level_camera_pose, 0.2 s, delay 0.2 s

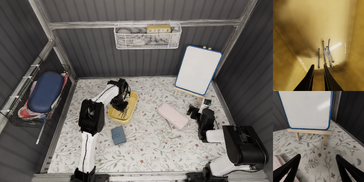R 376 800 495, 18 35 92, 96 13 -23, 90. L -130 851 515, -1 100 -2, 86 0 -52, 22. Camera 890, -2 78 62, 100 2 0
R594700374518535592596513477090 L468713379499600498586500448022

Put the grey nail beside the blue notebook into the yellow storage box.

L469697368499600498583499445024
